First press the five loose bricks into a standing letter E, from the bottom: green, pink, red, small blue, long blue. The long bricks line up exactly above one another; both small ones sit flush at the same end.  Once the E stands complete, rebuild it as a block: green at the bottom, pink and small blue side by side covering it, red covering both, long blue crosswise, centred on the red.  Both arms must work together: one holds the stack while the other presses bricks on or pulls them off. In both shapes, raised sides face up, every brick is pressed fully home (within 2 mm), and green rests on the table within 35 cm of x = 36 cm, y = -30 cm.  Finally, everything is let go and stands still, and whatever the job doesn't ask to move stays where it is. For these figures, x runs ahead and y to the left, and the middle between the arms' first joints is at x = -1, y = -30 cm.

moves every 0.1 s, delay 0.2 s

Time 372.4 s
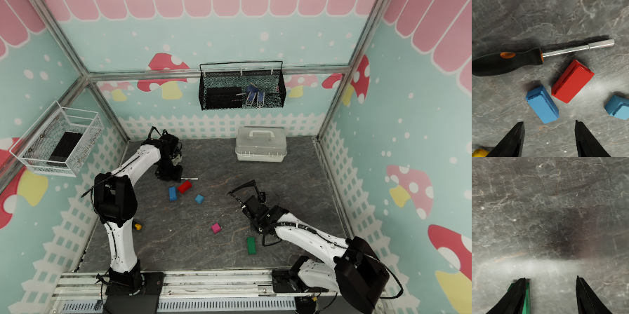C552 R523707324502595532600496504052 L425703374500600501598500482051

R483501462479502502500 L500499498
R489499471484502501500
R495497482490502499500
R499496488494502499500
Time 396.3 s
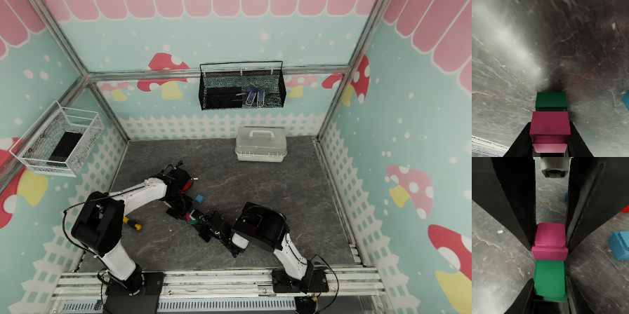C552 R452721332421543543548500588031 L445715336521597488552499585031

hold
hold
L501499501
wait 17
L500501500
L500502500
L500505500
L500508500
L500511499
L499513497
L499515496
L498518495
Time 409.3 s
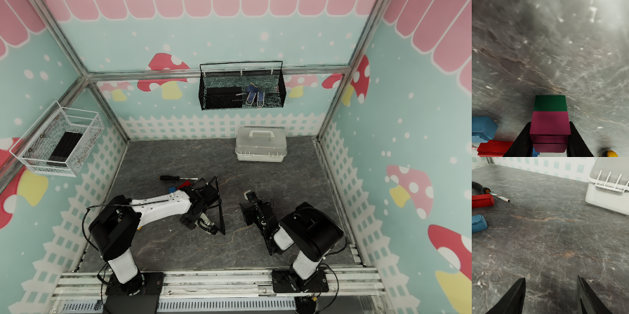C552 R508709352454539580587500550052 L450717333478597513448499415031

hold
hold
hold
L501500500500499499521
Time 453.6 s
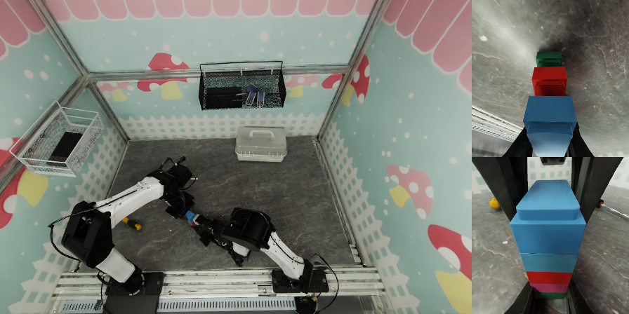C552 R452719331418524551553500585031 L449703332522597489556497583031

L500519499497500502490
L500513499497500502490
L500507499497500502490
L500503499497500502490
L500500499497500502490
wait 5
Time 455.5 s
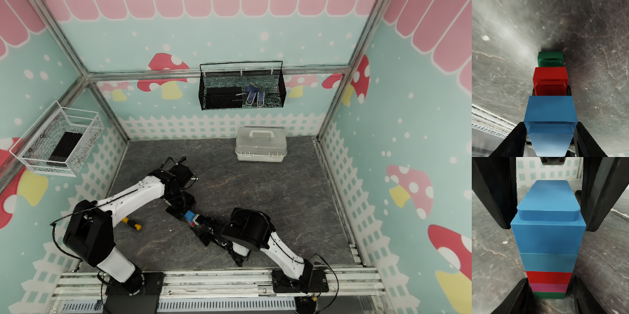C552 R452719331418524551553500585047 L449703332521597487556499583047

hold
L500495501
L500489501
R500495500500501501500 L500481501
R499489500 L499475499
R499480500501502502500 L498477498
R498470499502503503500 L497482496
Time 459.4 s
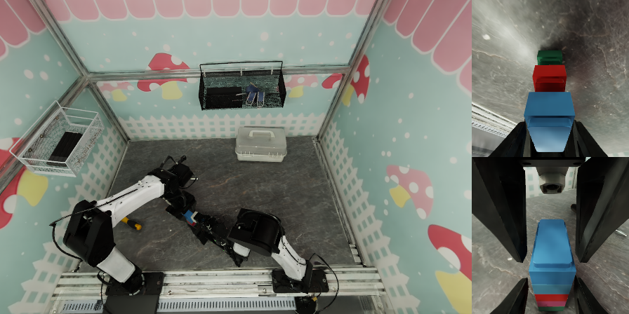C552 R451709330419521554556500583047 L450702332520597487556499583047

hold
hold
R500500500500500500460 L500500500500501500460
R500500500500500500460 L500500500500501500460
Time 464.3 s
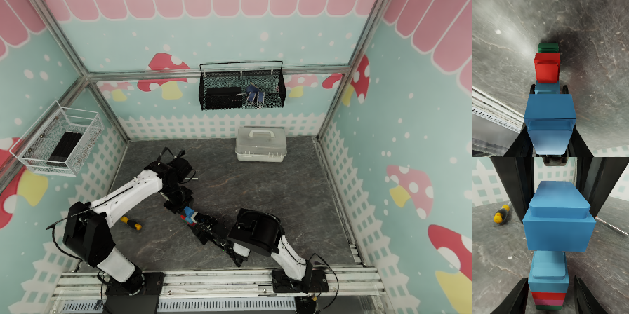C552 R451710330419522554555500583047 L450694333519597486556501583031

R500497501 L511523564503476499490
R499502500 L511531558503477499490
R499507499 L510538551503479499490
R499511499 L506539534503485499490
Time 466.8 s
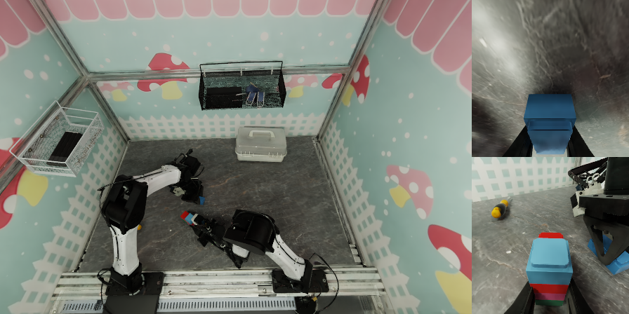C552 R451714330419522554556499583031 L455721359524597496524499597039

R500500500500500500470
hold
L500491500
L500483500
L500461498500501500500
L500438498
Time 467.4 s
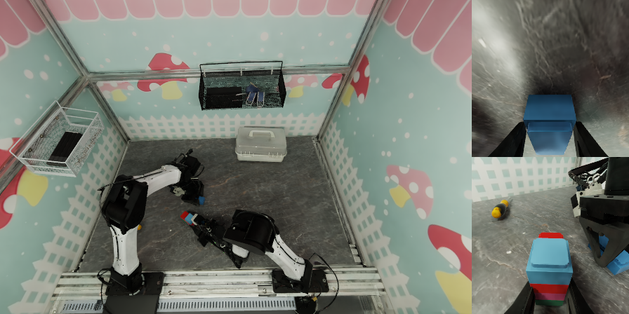C552 R451714330419522554556499583031 L455721358523597495524499597048

L499427484502508499500
L496424466502514499500
L491445444500521500500
L491467432499526500500
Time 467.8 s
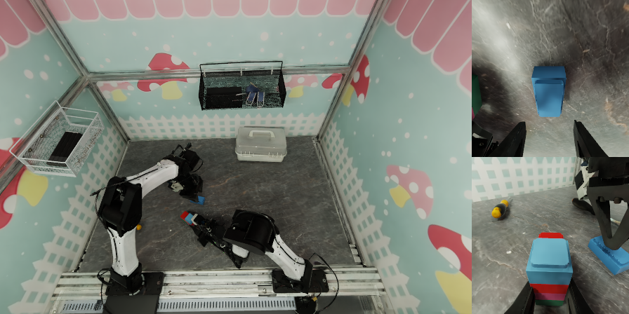C552 R451714330419522554556499583031 L454709358523597495525499597048

L491487433498526501500
L492494442499524501500
L496494463501518499500
L498493475502514498500
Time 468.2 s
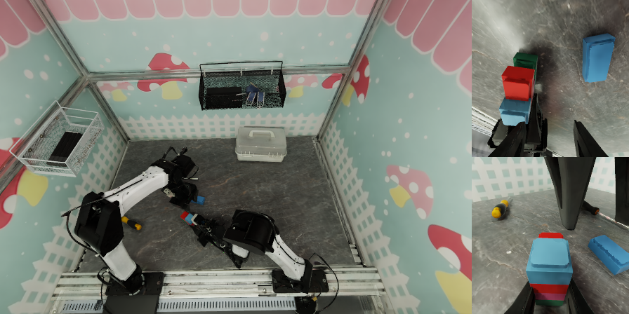C552 R451714330419522554556499583031 L451700339521597489545501589048

L500492487503509498500
L501491492503506498500
L502491496503505498500
L502490497503504498500
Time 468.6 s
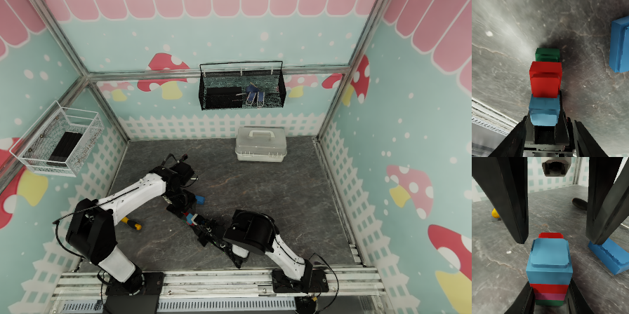C552 R451714330419522554556499583031 L450701332519597486554502584048

L502490497503504498500
L502490497502503498500
L502492497502502499500
L501495498
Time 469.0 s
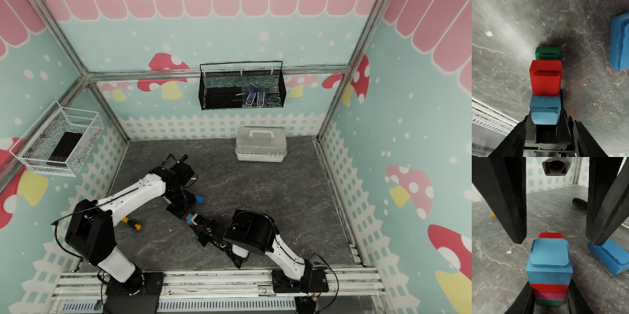C552 R451714330419522554556499583031 L450700332519597487556500583048

L500498498
hold
hold
hold
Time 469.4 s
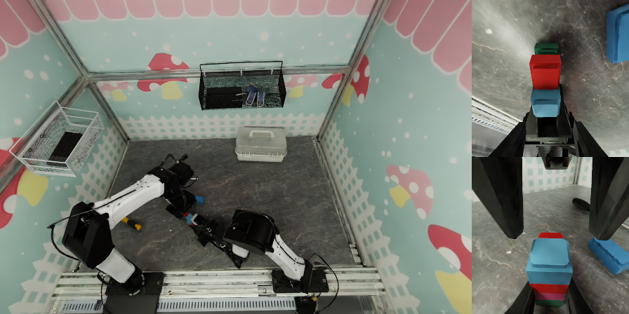C552 R451714330419522554556499583031 L451699331520597488557499582048

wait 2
L499506500500501500500
L499512499
L498520499500502499500
L499526500
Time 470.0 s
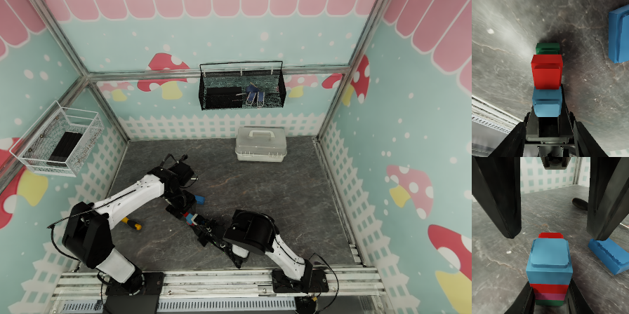C552 R451714330419522554556499583031 L450699331520597487558499582048

L501523503
L503519505
L503513506
L502511504
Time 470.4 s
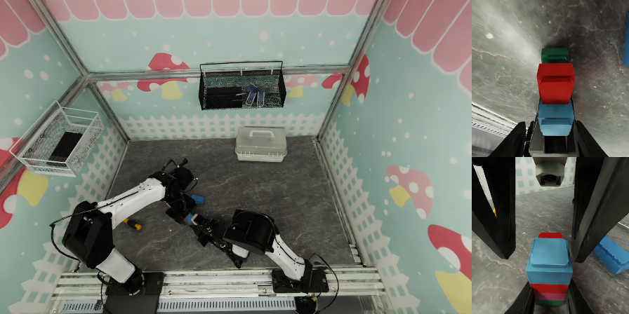C552 R451714330419522554556499583031 L450704329519597486559500581048

L501510503
L501510501
L500509501
L500509500
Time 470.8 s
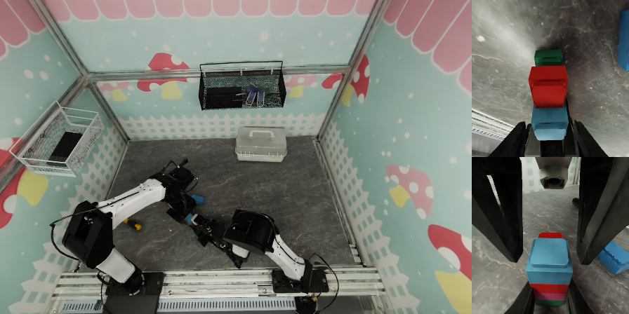C552 R451714330419522554556499583031 L450705330520597488559497580048

L500508500
L500506501
L500502501
hold
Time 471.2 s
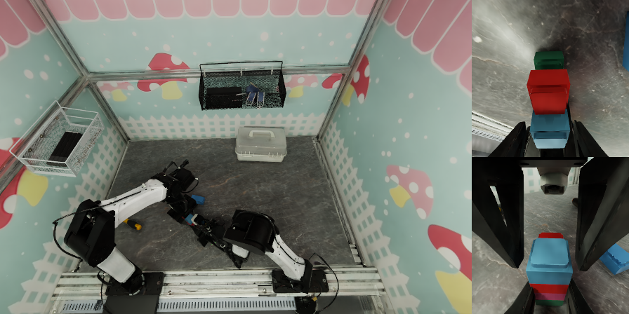C552 R451714330419522554556499583031 L450707330520597487560499580048

hold
hold
L499500500500500501460
L500500500500500501460
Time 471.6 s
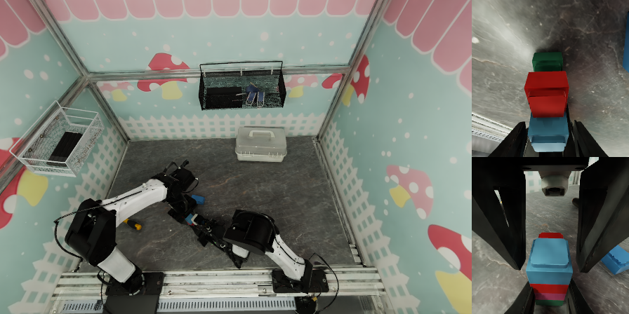C552 R451714330419522554556499583031 L450707330520597487560498580048

L500500500500500501470
L500500500500500500470
L500500500500500500470
R499501499 L500496500
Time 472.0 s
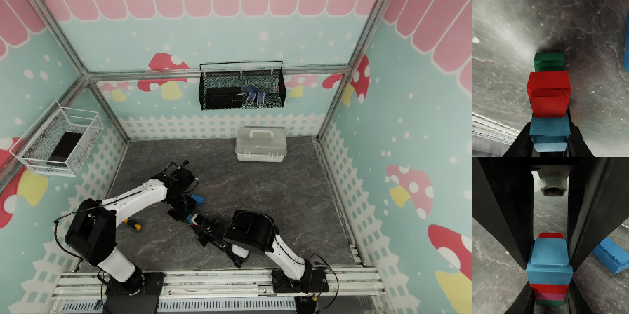C552 R451714330419522555556499583031 L450707330520597487559499580031

R499502499 L500493500
R499504500 L500487500
R499506500 L500482500
R499507500 L499478500
R500510499 L500477500
R500514499499499497490 L500478500
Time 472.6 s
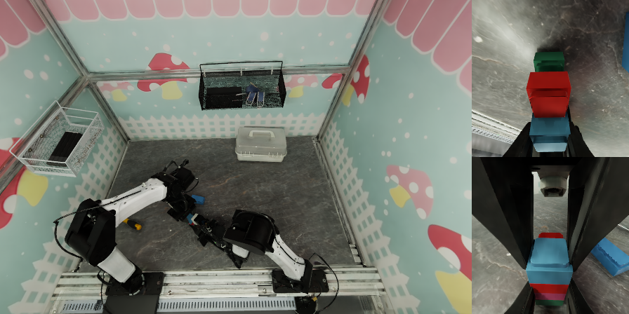C552 R451713330419520555556500583031 L450706330520597486559499580031

R501517499498499496490 L500481499
R501518499497499495490 L500481499
R502517499497500494490 L500479499
R502517499497500493490 L500478499
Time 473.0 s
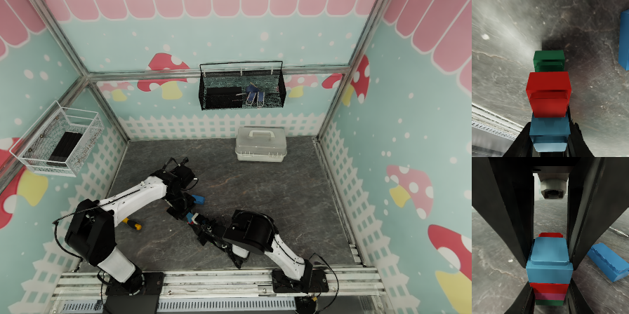C552 R451710330418516555556501583031 L450703330519597485559501580031

R502516499497500493490 L500478499
R502517499497500492490 L500479499
R502517499496500492490 L501480499
R503519499496500491490 L501482499
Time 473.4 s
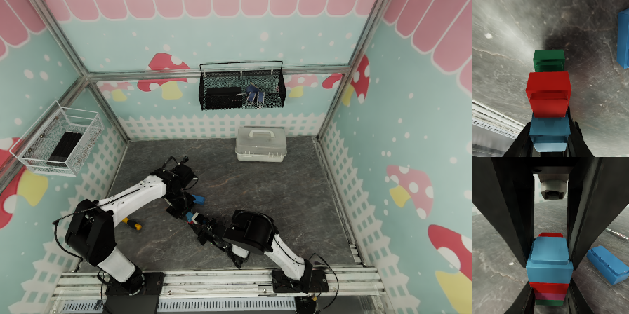C552 R450709330418514555556501583031 L450702330518597485559501580031

R503520498496499491490 L501483499
R503520498496499491490 L501483499502500498490
R503520498496500491490 L501483499
R503521498496500491490 L501484499502500498490
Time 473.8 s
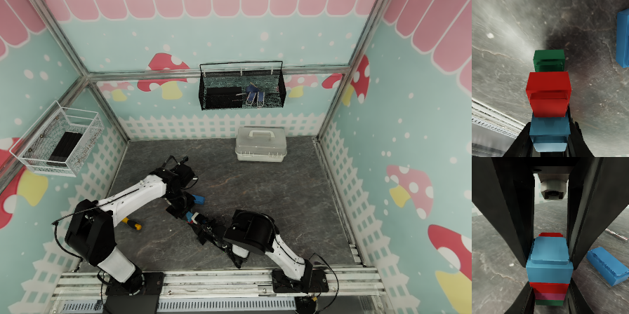C552 R450708330418514555556501583031 L450701330518597485559501580031

R503522499496500492490 L501488499
R503524498496500491490 L501492499
R500505500 L500502499
L500509500
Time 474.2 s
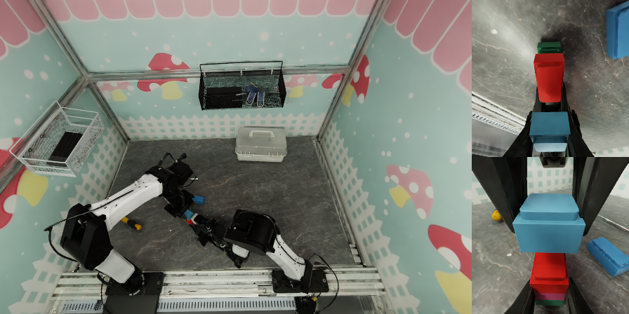C552 R451713330419522555556500583031 L450696330521597488559498580031

L500510501
L500510501
L500509501
L500506501
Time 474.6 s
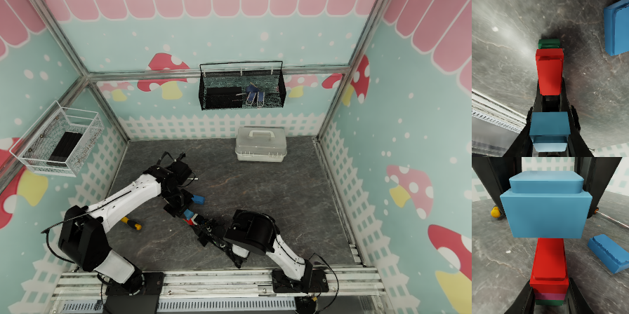C552 R451714330419523555556500583031 L450695330521597487559498580031

L500504501
L499503501
L499502500
hold
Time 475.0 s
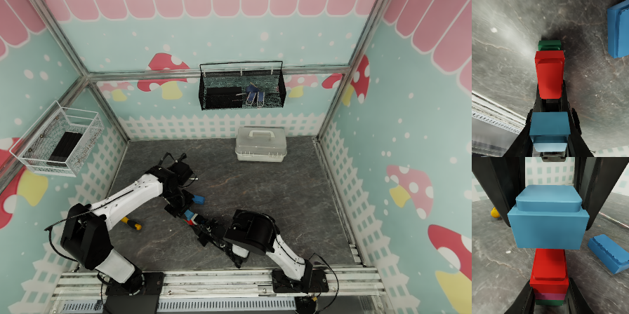C552 R451714330419523555556500583031 L450697330520597487559499580031

hold
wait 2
R500499500500500501518 L494503493
R500499500500500501518 L488507486
R500499500500500501516 L474514470501499500490
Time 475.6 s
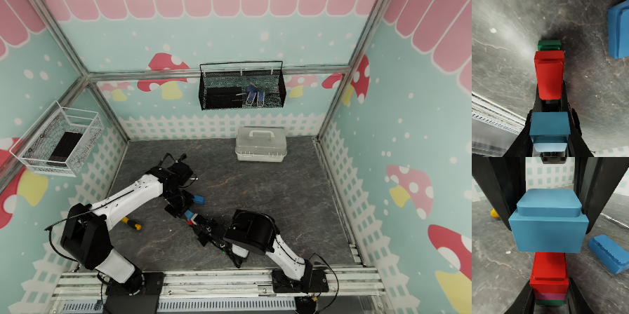C552 R451714330419523555556500583031 L450697330520597486559499580031

R499493500 L464514460503498498490
R498488501502500504500 L458519455505498497490
R498488501502500504500 L458525456506499497490
R498494500502500504500 L471534470505500498490
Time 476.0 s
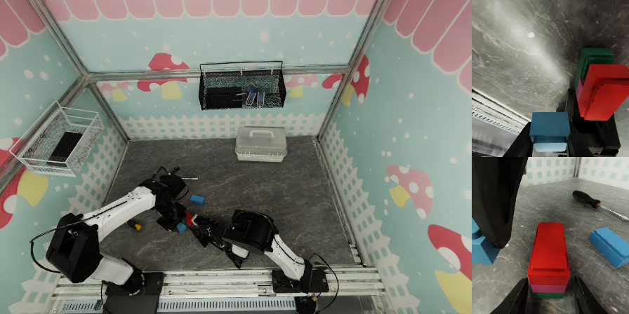C552 R452717330420526554556499583047 L441705317519597483558503582031

R497501499501501503500 L482538484505501498490
R498507499500502501500 L494531500505501498490
R498512498 L500523509506501498490
R497506500 L503514513506501498490
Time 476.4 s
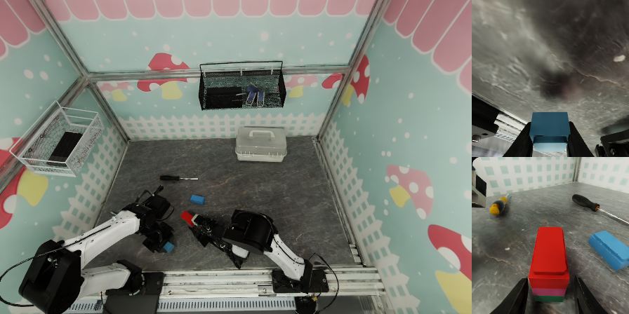C552 R451716329420524554556500583047 L430716304519597483556504583031

R498501501 L503510511506501498490
R498499502 L502505508504501499490
L501503506503500499490
L500502505
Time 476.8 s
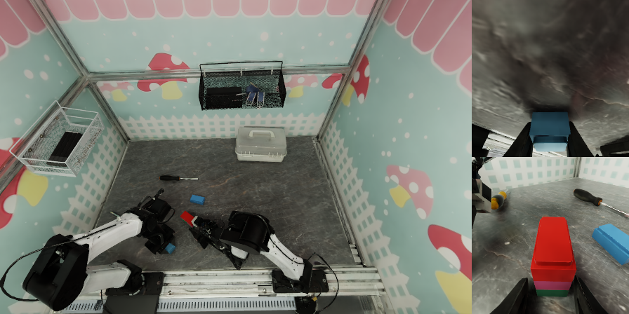C552 R451719329420525555556500583047 L430721305520597485557501582031

L500502505
L501502505
L501502505
L500502505503500499490
L500503505
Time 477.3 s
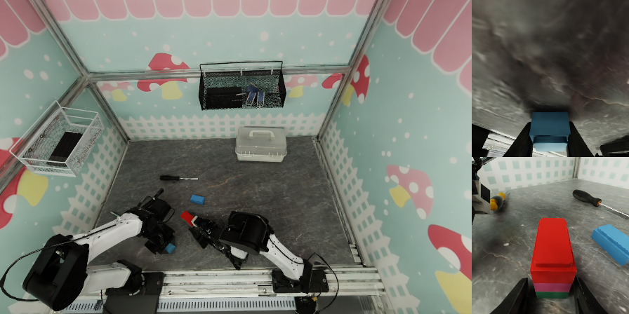C552 R451719329420524555557500582047 L430721305520597485557501582031

L501502505
L500502505
L500502505
R500500500500501500460 L500502505503501500518
R500500499500500500460 L500502505503501500518
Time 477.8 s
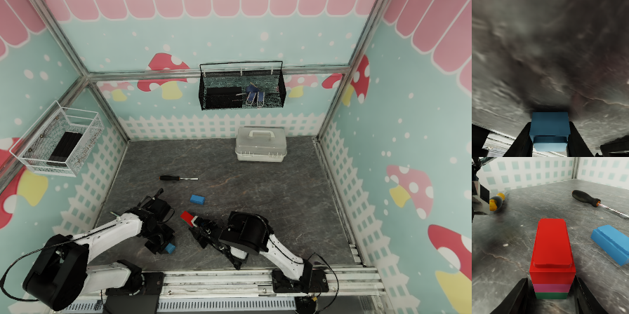C552 R451719329421524556557500582047 L430721305521597485557501582031

R500500500500500500470 L500502505503500500516
R500500500500500500470 L500500503
R500500500500500500470
hold
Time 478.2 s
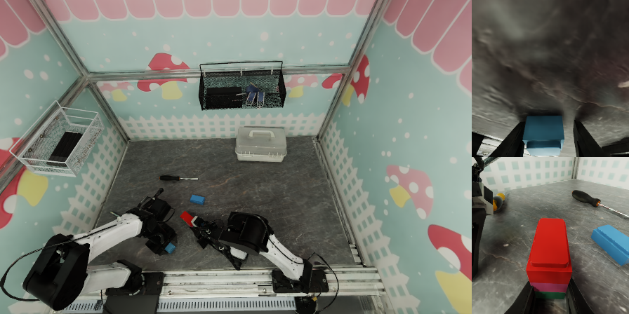C552 R451719329421524556558500582030 L430722306521597488557498582047

L499491499
L500482499
L501459500
L503439504
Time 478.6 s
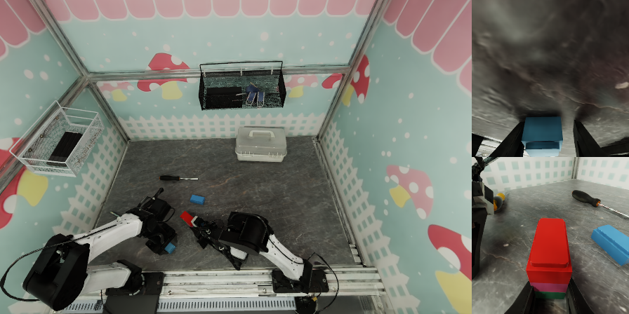C552 R451719329421524556558500582030 L430722306521597488557498582047

L513435516
L521442523496501501500
L530467531493501503500
L536486539493501503500
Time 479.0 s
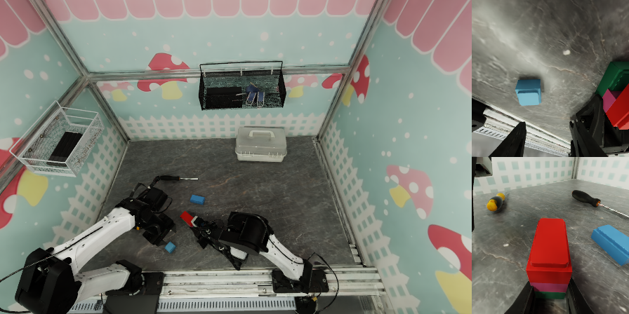C552 R451719329421524556558500582030 L434702315523597493557492581047

L533501536495500502500
L530507534497500501500
L521507524
L517506519
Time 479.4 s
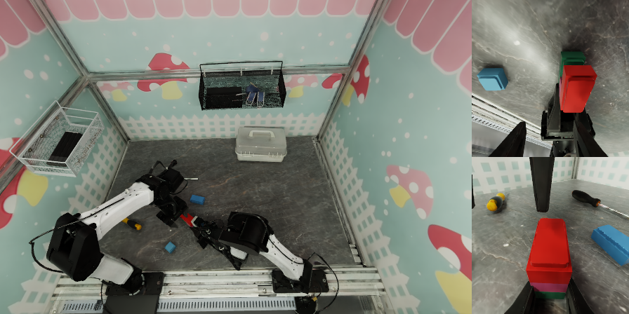C552 R451719329421524556558500582030 L444701326520597487559499580047

L511502510
L509498506
L507496504
L507496504
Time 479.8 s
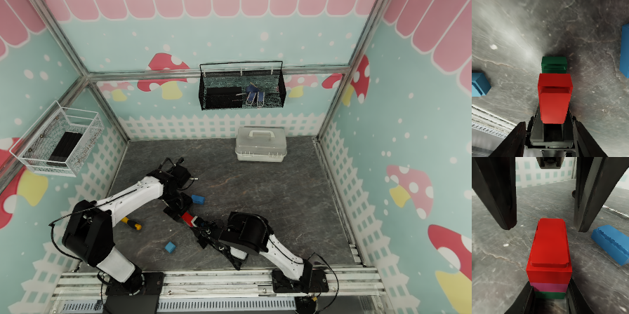C552 R451719329421524556558500582030 L447704331519597486559500580047

L506496504
L506496504
L505497503
L503499500
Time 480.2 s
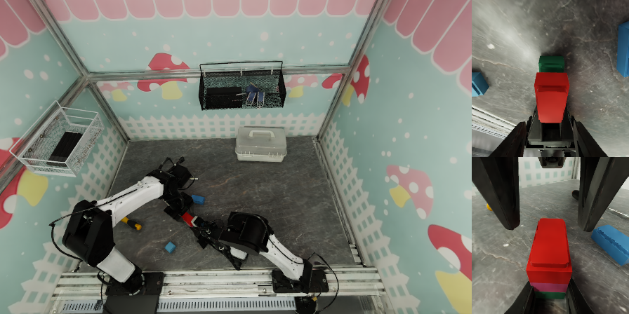C552 R451719329421524556558500582030 L448703331520597487559499580047

hold
hold
hold
hold
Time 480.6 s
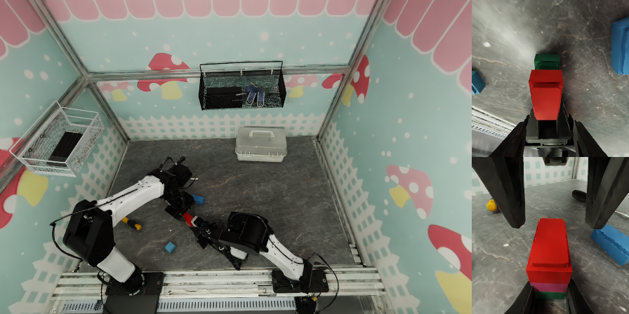C552 R451719329421524556558500582030 L448703332520597487559498581047

L500507498500501500500
L500513497500503500500
L500521496500503500500
L498528494499503501500
L498525496499503500500
L499519498
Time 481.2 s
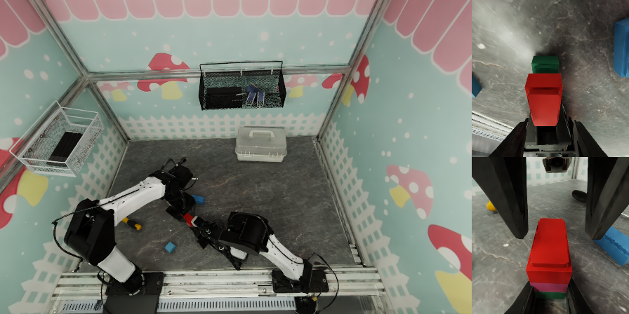C552 R451719329421524556558500582030 L449707331520597487560499580047

L500510500
L499506499
L498505497
L498505496
